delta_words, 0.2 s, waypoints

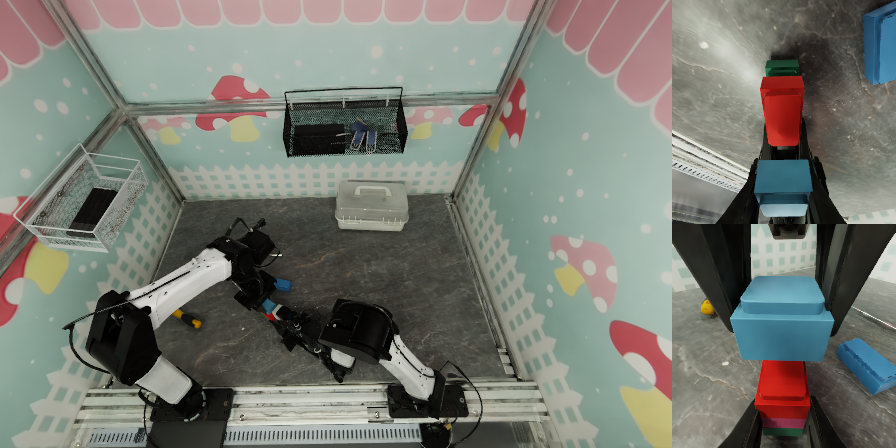R -189 856 315, -81 21 55, 56 0 83, 31. L -205 781 326, 20 97 -13, 59 -2 80, 31. Camera 898, -1 79 62, 100 1 0

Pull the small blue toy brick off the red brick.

R down 4 tipaway 0 close 31 L down 2 near 1 tipaway 0 close 31
